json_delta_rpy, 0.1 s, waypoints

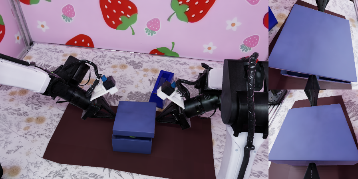R 286 -135 97, -15 85 -50, 98 8 -17, 0. L 276 22 96, 2 -82 -57, -96 -19 23, 0. Camera -218 -131 714, 71 11 -70, 16 -99 1

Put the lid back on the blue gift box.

{"right": {"position": {"x": 1.0, "y": 1.3, "z": -13.1}, "rotation": {"roll": -1.7, "pitch": 1.3, "yaw": 1.5}}, "left": {"position": {"x": -7.1, "y": -17.7, "z": 24.3}, "rotation": {"roll": -4.2, "pitch": -2.3, "yaw": -2.8}}}
